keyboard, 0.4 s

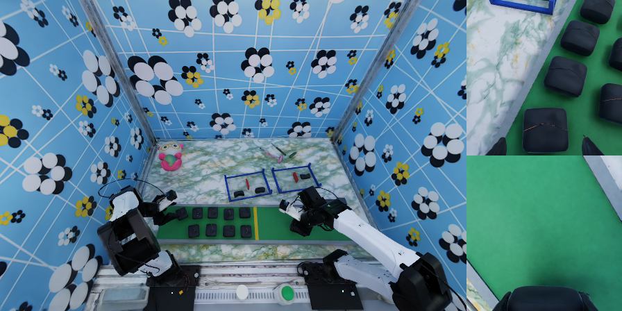R 257 817 288, -25 96 15, 57 1 82, 52. L -262 788 341, 65 71 29, 42 -1 -91, 63. Camera 893, -1 77 63, 100 1 0

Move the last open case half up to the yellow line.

R> a21 f21 q9 l1 x14 L> d37 r1 s5 e4 j1 x1
